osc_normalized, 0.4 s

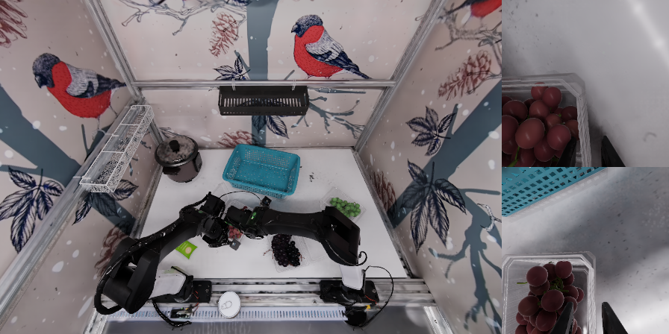R 257 53 71, 57 0 -82, -48 -81 -33, 23. L 188 163 45, 6 -33 -94, -81 54 -24, 19. Camera -126 53 880, 64 0 -77, 0 -100 0

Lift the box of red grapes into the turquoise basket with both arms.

[0.042, 0.001, -0.054, 0.004, -0.001, -0.007, 0.48, 0.007, 0.008, -0.024, 0.003, 0.040, 0.040, 0.56]
